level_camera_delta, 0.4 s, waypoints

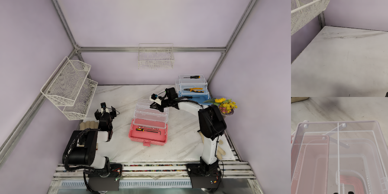R 51 751 512, -84 53 13, 14 -3 99, 11. L -296 748 483, -36 25 90, 93 11 34, 92. Camera 877, 0 78 63, 100 -1 0

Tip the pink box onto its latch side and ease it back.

R499499499499500500489 L500500500
